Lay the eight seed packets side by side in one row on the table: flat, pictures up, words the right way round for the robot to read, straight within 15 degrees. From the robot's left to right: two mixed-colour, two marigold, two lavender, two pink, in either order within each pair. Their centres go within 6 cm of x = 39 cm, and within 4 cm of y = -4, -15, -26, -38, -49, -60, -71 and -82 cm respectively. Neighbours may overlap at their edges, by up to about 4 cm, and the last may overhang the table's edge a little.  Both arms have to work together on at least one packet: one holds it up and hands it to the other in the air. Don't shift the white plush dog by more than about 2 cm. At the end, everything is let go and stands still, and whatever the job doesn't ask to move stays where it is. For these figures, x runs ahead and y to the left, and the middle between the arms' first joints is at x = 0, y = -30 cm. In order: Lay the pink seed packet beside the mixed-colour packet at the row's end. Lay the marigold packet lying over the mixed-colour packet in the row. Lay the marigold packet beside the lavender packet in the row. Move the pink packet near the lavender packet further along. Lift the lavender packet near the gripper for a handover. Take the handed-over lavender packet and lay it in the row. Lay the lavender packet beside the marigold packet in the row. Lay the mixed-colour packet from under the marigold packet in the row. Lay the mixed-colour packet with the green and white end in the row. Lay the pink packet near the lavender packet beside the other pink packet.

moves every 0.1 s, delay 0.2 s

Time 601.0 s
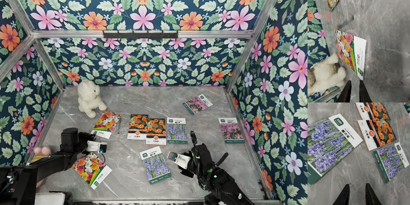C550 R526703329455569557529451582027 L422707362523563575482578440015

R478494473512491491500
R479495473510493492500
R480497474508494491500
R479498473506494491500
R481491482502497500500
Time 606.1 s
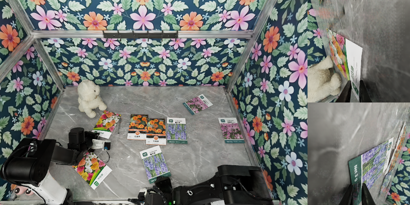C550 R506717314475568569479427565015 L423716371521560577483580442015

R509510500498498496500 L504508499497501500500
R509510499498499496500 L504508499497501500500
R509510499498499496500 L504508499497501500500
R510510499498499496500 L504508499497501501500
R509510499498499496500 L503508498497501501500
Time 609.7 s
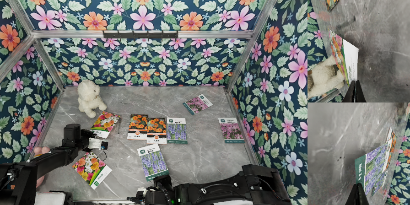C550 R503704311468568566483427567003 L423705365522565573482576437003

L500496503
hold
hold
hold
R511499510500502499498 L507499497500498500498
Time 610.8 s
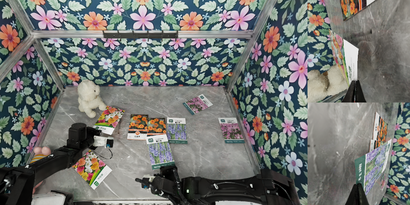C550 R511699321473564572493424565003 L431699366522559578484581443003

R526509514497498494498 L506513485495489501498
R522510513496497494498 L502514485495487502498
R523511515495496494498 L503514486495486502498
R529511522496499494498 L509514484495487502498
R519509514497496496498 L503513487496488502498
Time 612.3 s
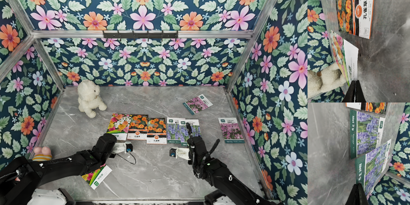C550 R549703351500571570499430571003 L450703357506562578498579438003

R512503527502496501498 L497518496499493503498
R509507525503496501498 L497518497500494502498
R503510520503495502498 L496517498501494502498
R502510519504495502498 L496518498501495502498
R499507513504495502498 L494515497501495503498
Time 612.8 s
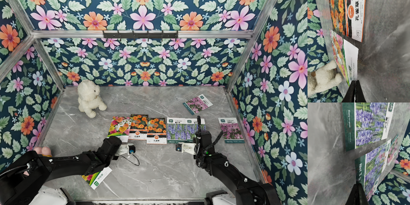C550 R555708358503573569500431573003 L451708356503563578500578437003

R495507508503494502498 L493515496501496503498
R493509504503494503498 L491515495501496503498
R494514500501495503498 L490517494500497503498
R495517497500496502498 L489518493499497504498
R495515497500496502498 L490516494499497504498
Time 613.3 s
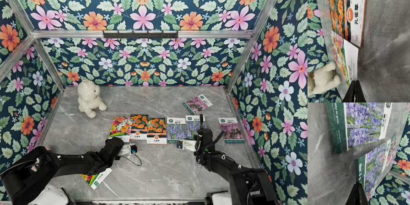C550 R556711362503571571500429571003 L452710357502561579501579439003

R495513498500496502498 L490516494499497504498
R496513497500496502498 L489517494499497504498
R496513496500496502498 L489517493499497504498
R496511495500496502498 L489516493498497505498
R496508495499496502498 L489513493498497504498
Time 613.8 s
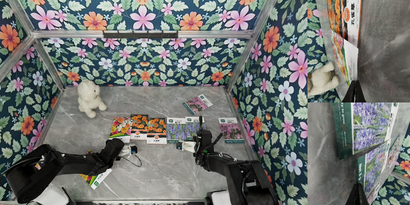C550 R557714363503570571500429570003 L452712357503561579502579439003

R495506496499496502498 L489512493499497504498
R495506495499496502498 L489511493499497504498
R495506495499496502498 L489511493499497504498
R495507495499496502498 L490510493498497504498
R496507494498496501498 L494506496499498503498
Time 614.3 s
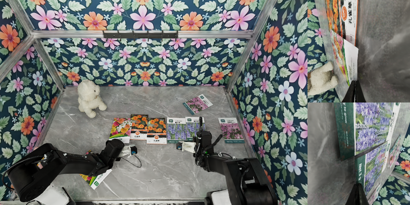C550 R556715363502570572500428570003 L451714356501562579501579438003

R497505496498497501498 L496503498
R498502498 L497503498
L498502498
L499501499
hold
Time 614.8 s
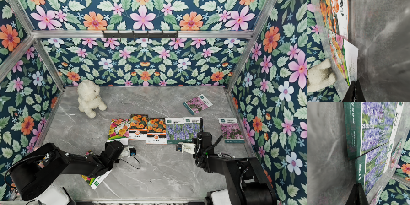C550 R555716362499571571499429571003 L449715356498562579501579438003

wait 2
R501501499500500500514 L500501499499500500514
R501501499500500500513 L500501499499500500513
R501500500500500500510 L500501500500500500510
L501500500
R500498501
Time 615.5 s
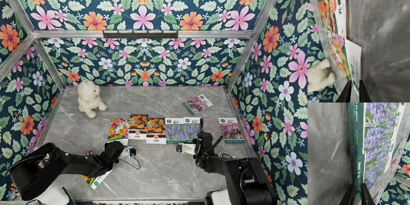C550 R556717361499571570498430571015 L449715355498562578500578438014

hold
R500490494501502502500 L501492494500499498500
R500481487501505504500 L501484488500497496500
R499471488501508505500 L500473483500494495500
R499470491499511505500 L497466482501491494500
R497483507496516503500 L493472478499487497500
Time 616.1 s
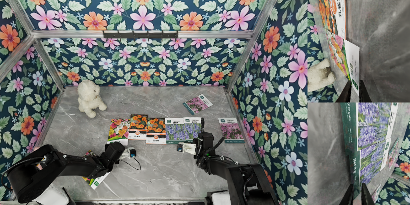C550 R555709360498567574503426567015 L451711352499562578504578438014

R497490525496521501500 L492476475498483499500
R500497523497519500500 L492485482498485500500
R503498527500522499500 L488488479498483501500
R504495530502524498500 L485490476499480502500
R501493532503521498500 L489489479500482502500
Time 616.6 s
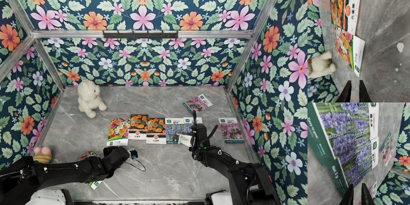C550 R552707367510571570516429569015 L451705343490565576515576437014

R501492537504523498500 L489490477500480501500
R502493536504525497500 L484493474499478502500
R502494531503522497500 L485493477500481503500
R501495531503523497500 L485493475500479503500
R502496531502524496500 L483494473500478503500
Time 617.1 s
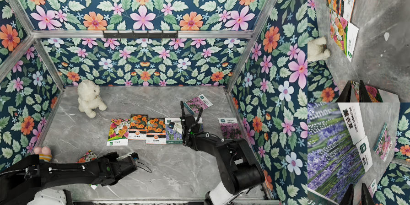C550 R550706383527569568530427562015 L451704333476567570527574439014

R501497527502521496500 L485493476500481503500
R501499528501522495500 L484494474500480502500
R502499527501524495500 L484496470498478502500
R502499524500521495500 L487497473498481502500
R501500523500522494500 L487498472497481502500
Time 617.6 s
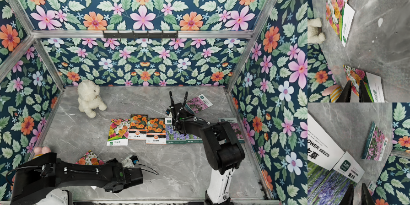C550 R547706398543567561543426551015 L450705323462567564539574446014

R503501517499521494500 L485498472497481502500
R501501519499520493500 L487498472496482503500
R503502507498515494500 L488496479497486504500
R504502502497513493500 L488496482497487504500
R504501501497512493500 L488495484498489504500
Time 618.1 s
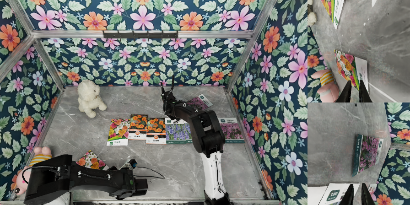C550 R546707410555566552552425541015 L449707315453569554550572452014

R502500506498511493500 L489495484497490504500
R502500503498510493500 L490495486497492505500
R503500499498509493500 L491494488497493505500
R503500499498508493500 L491494489498494505500
R502500500498507493500 L491494489498494506500
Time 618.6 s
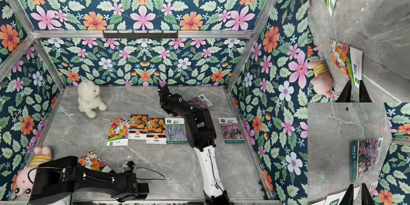C550 R545707414560566545555425536015 L448708311449571549555571456014

R501500500498506493500 L491493489498494506500
R502500499498506493500 L491493490498494506500
R502499496498504493500 L491492493498496506500
R503499494498503494500 L491491495498497506500
R503499493498502494500 L492491496498498506500
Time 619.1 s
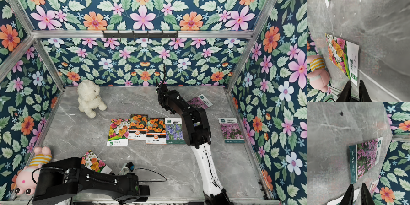C550 R545707417563565541556424533015 L448709308447571546558570459014

R502498494499502494500 L492491497498499506500
R502498496499502494500 L492490497498499506500
R501498496500501494500 L492491498498500506500
R501499497500501495500 L492493498499500505500
R501500497499501496500 L494495499499500504500
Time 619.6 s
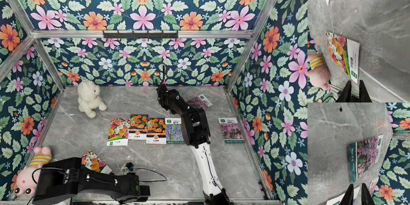C550 R545707416566564540555423533015 L447708308444571544557571459014

R501501497 L496497499
R501501499 L499499500
hold
R500498501
R499498502
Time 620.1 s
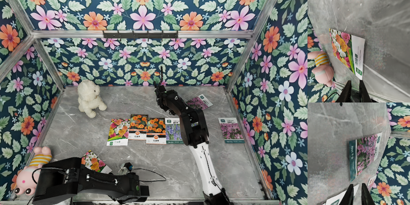C550 R546708415569562538552422534015 L446707307442569543555572458014

R499499502
R499499501
hold
hold
hold
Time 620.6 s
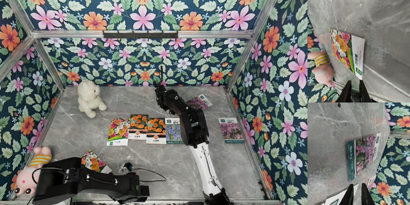C550 R546707415568562539552422533015 L446707307442569543555572458014

R499514501 L497514503500501500500
R499528502500501501500 L493527505500502500500
R500535502 L492534506
R502538500 L493533506
R503531500 L496524509502502497500
R504522502 L495517511502502496500
R506514504 L491510513503502497500
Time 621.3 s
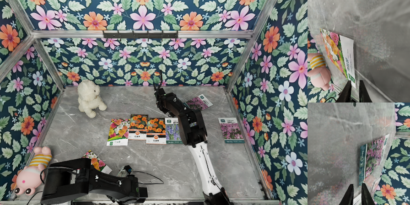C550 R545717416569562538552422533015 L443716308441569543552573456014

R507512503 L490509513502501496500
R506512501 L494509509501500495500
R510511501 L496509509501499494500
R513512502 L497509508500499494500
R514512502497501500500 L496509508501499494500
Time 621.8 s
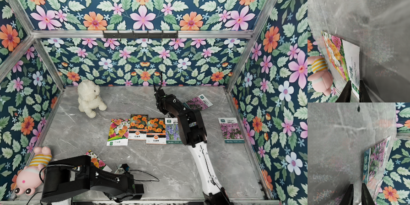C550 R545717417568561540553421530015 L439716311440566545549575456014

R512512501497501500500 L498509506501500493500
R511512501497500501500 L501509503501500494500
R510512502497499501500 L502509502500499494500
R512512503497499501500 L503509501500499494500
R512512502496500501500 L503509501500499494500
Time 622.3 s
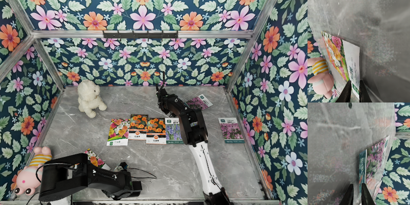C550 R548717419569560540552420529015 L437716313440566546549575455014

R509512500496500501500 L503509501500498493500
R506512499496499502500 L503509501501498493500
R504512499496499502500 L503508500501498494500
R504512499496499502500 L504508500500498494500
R504512499497500502500 L504508500500498494500
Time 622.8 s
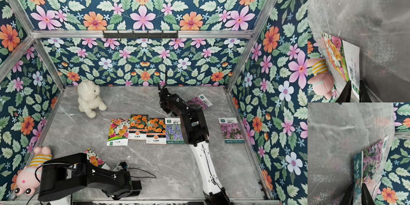C550 R550717419570560540552420530015 L437716313441566546549575456014

R504512499497500502500 L504508499500498494500
R504511499497500502500 L504508499500498495500
R503511498497500502500 L504508499500498495500
R502511497497500502500 L504508499500498495500
R501511497497500501500 L504508499500498495500
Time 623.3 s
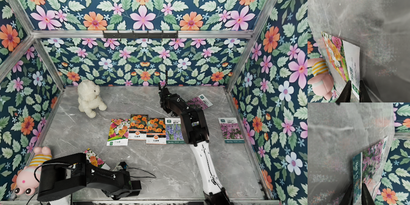C550 R551717420569560540552420529015 L437716314441566546550575456014

R501510496497500501500 L504508499500498495500
R500510496497500501500 L504508499500498495500
R500510496497500501500 L504508499500498495500
R501510496497500501500 L504508499500498495500
R500510496497500501500 L504508499500498495500
R500510496497500501500 L504508499500498495500
R500510496497500501500 L504508499500498495500
R500510496497500501500 L504508499500498495500
R500510496497500501485 L504508499500498495486
R500510496497500501485 L504508499500498495486
R501507497 L502505500500499497500
R500506496 L502505499
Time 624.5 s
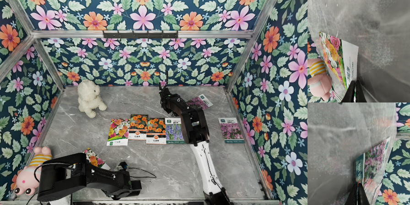C550 R551718420569560540552420530004 L437717314442567546551574456003

R500506497 L502504499
R500506497 L502504498
R498489502501500502497 L508489500500499494498
R496473508505500504497 L514473501501499491498
R494457513508500505497 L519459503501499488498
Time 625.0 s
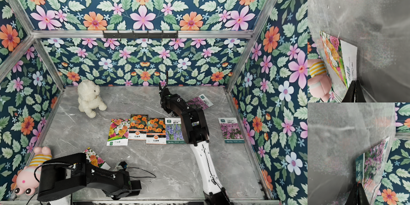C550 R551718420570560540552420530004 L437717314443567547552574457003

R492442518512500505497 L520447506503500489498
R492444516512500503497 L508456504502501497498
R494449513512500500497 L495470502501502505498
R496458508510500498497 L487482500500502509498
R497459507510501497497 L488485500501502509498
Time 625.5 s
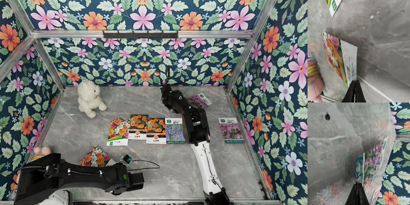C550 R550714423564565540558424530004 L446707315457577546567562459003

R498459508510501497497 L490486501501502508498
R497458508510501497497 L491486502501502507498
R498459508511501497497 L493487502502502506498
R500463507510501497497 L495489502502502505498
R500469505508501498497 L495492502502502504498
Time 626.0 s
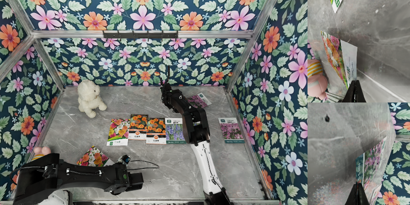C550 R550710423565564541558423528004 L444705314453576546564565458003

R499481504506500498497 L497495502
R498494502503500499497 L499497502
R498503501 L500498501
R498507500 L501499501
R500507499
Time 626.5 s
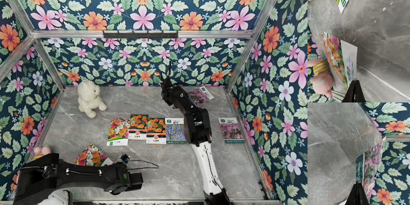C550 R550702425566560545556420522004 L443703315451573547561567459003

R500507499
R500507499
R500507499
R500507499
R500507499
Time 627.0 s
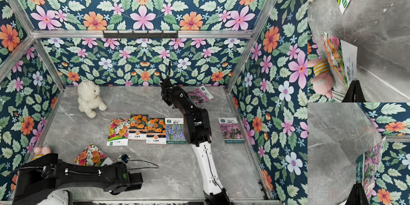C550 R550702425566559546557420522004 L443703315451573547561567459003

R500507499
R500506499
R507502487498494500497 L497500508500505500498
R514497474497488499497 L493499516500510500498
R516489472498486500497 L491498518500512501498
R513464485506483504497 L487500521500514503498
R513452494511481506497 L488501523500517504498
R512460492509482505497 L489503521500516504498
R512469488507480503497 L491502523501517504498
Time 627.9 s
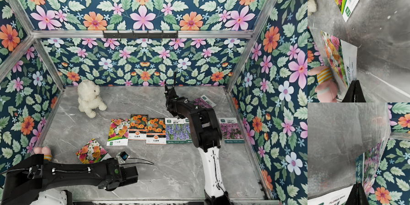C550 R557705409561563548549422538004 L440701321458574552556567451003

R511476486506478503497 L493502525501519504498
R510481486504479502497 L493503522501517504498
R511477486505479502497 L493502524501518504498
R510475487506477502497 L495503525501519504498
R508479486505479502497 L495504523501517503498
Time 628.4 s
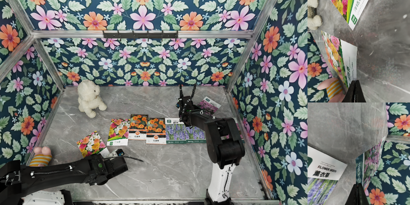C550 R565701396548564560541423549004 L434700330467573560543568441003

R509481484505478501497 L496504524501519503498
R509484484505476501497 L499504526501520502498
R507487484505478501497 L501505523500518501498
R508488482505477501497 L503505524500520500498
R507488482506475501497 L504506525500522499498
